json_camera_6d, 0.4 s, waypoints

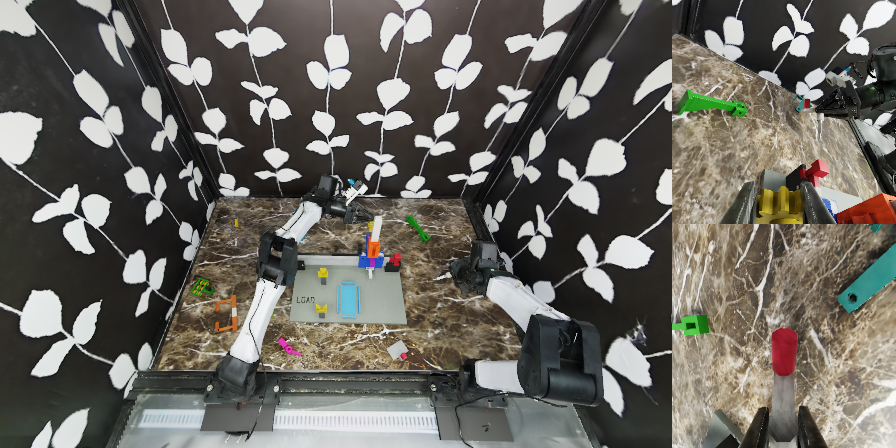R 395 164 904, 3 10 99, 34 93 -10, 16. L 117 -24 948, 96 26 7, -2 31 -95, 28. Camera 883, 1 -63 -77
{"right": {"position": [0.395, 0.164, 0.904], "rotation": [0.939, -0.344, 0.003, 0.343, 0.934, -0.102], "gripper": 0.016}, "left": {"position": [0.117, -0.024, 0.948], "rotation": [0.264, -0.915, -0.306, -0.016, 0.313, -0.950], "gripper": 0.028}}

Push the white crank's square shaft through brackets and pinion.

{"right": {"position": [0.356, 0.099, 0.920], "rotation": [0.979, -0.200, 0.049, 0.192, 0.972, 0.139], "gripper": 0.000}, "left": {"position": [0.117, -0.024, 0.948], "rotation": [0.264, -0.915, -0.306, -0.017, 0.313, -0.950], "gripper": 0.000}}
